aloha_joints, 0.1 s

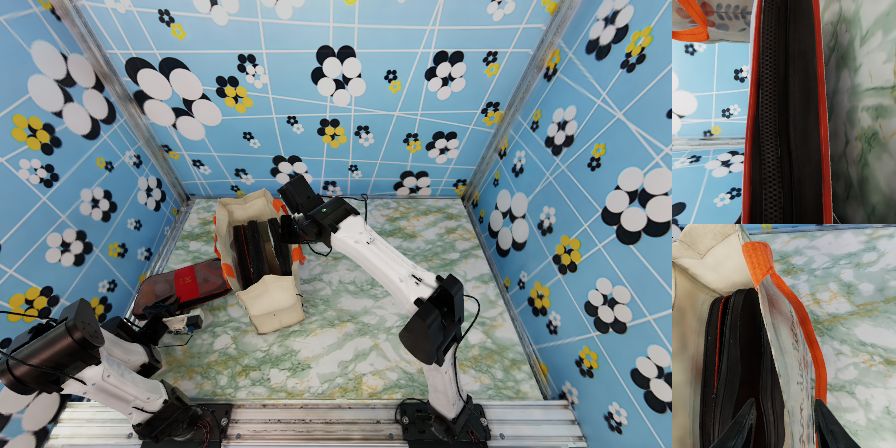R joints 45 117 121 -54 0 33, 387 66 235, 46 43 -78, 27 -90 -34, 43. L joints 46 104 9 70 55 103, 293 405 49, 95 -21 -25, -27 -9 -96, 26. Camera -46 -52 798, 64 0 -77, 0 -100 0
[0.800, 1.815, 0.162, 1.220, 0.960, 1.792, 0.28, 0.778, 2.041, 2.104, -0.948, 0.003, 0.577, 0.46]

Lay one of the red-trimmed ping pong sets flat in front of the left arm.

[0.800, 1.815, 0.162, 1.221, 0.960, 1.792, 0.00, 0.776, 2.056, 2.109, -0.943, 0.013, 0.579, 0.41]
